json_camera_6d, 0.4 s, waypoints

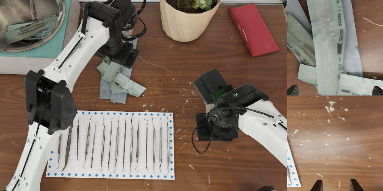R 186 111 784, -2 40 91, 100 3 1, 35. L -87 -115 902, 3 33 94, 92 37 -15, 92. Camera 850, 1 -40 -92
{"right": {"position": [0.186, 0.111, 0.784], "rotation": [0.020, -0.914, 0.405, 1.000, 0.026, 0.008], "gripper": 0.035}, "left": {"position": [-0.087, -0.115, 0.902], "rotation": [0.401, -0.870, 0.288, 0.916, 0.371, -0.154], "gripper": 0.092}}

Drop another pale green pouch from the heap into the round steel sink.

{"right": {"position": [0.186, 0.111, 0.784], "rotation": [0.020, -0.914, 0.405, 1.000, 0.025, 0.007], "gripper": 0.036}, "left": {"position": [-0.094, -0.096, 0.938], "rotation": [0.401, -0.843, 0.358, 0.916, 0.372, -0.149], "gripper": 0.092}}
